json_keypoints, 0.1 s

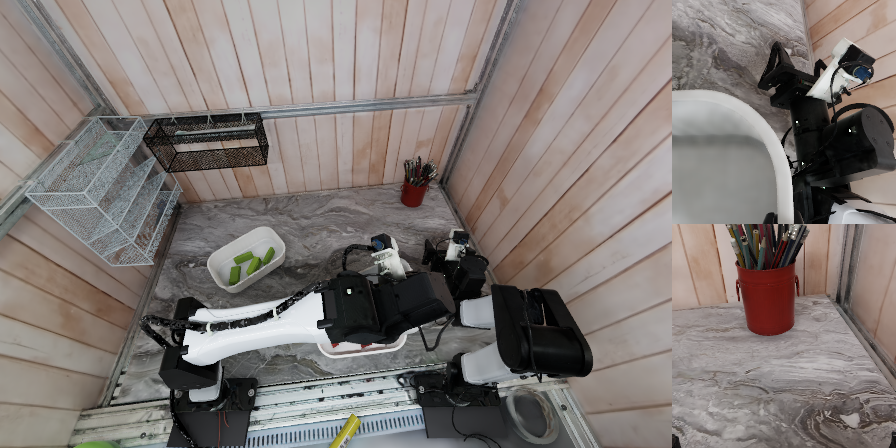R 371 -338 127, 98 -5 -18, -6 -100 -5, 95. L 160 -166 305, 64 -47 -60, -6 -81 58, 6. Camera -88 -21 805, 63 1 -78, -1 -100 -3
{"right": {"points": [252.9, -332.1, 148.5, 374.3, -281.1, 129.6, 367.3, -395.4, 124.3]}, "left": {"points": [82.5, -108.9, 376.9, 159.0, -176.2, 312.2, 160.6, -155.3, 297.4]}}

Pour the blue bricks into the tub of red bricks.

{"right": {"points": [252.9, -332.1, 148.5, 374.3, -281.2, 129.6, 367.2, -395.4, 124.3]}, "left": {"points": [82.8, -107.2, 383.9, 158.7, -177.8, 322.5, 160.0, -162.4, 309.7]}}
